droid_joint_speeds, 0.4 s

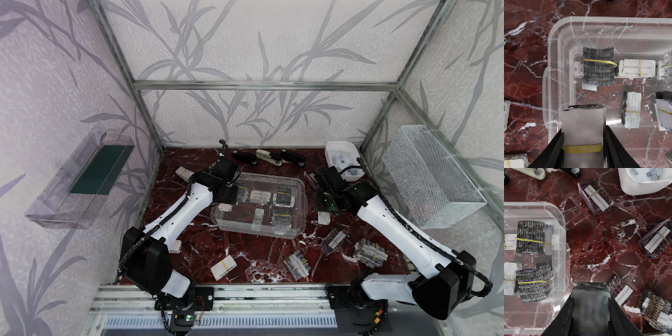R joints 29 75 69 -61 17 34, 278 -200 188, 47 -6 -88, -14 -99 0, 32. L joints -26 86 73 -53 -7 -18, 324 164 159, 41 -8 -91, -14 -99 2, 44. Camera -120 76 883, 63 -1 -77, -1 -100 1

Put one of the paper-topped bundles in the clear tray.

[0.00, 0.00, 0.00, 0.00, 0.00, 0.00, 0.76, -0.14, 0.18, -0.31, 0.51, -0.04, -0.10, 1.00]
